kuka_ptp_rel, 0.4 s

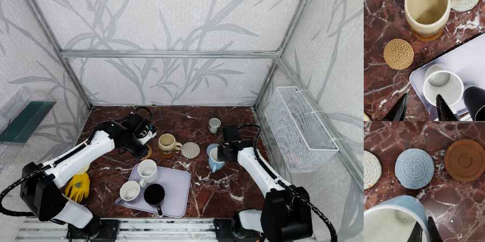R joints 10 75 51 -44 7 14, 290 -277 120, 39 -5 -92, -10 -99 1, 9. L joints -34 88 77 -61 -1 7, 281 115 175, 25 -16 -95, -65 -76 -5, 39. Camera -124 -62 877, 64 0 -77, 0 -100 0

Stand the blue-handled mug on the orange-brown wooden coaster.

R: PTP_REL {A1 -9.94, A2 7.59, A3 6.15, A4 1.65, A5 -2.48, A6 -6.58}
R: GRIP(0.0)
L: GRIP(40.4)
